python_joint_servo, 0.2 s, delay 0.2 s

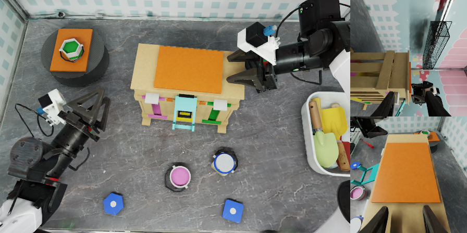R joints 6 115 110 -68 -59 -71, 413 -119 239, 7 86 -50, 100 -8 0, 50. L joints -13 66 19 48 17 -90, 340 176 218, 87 -49 -1, 1 0 100, 41. Camera 122 1 729, 33 2 -94, 3 -100 -1
right.servo_j([0.110, 2.013, 1.919, -1.195, -1.024, -1.244])
right.gripper.move(0.050)
left.servo_j([-0.235, 1.159, 0.328, 0.833, 0.288, -1.564])
left.gripper.move(0.041)

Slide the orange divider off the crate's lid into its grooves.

right.servo_j([0.110, 2.002, 1.844, -1.120, -1.020, -1.244])
left.gripper.move(0.040)
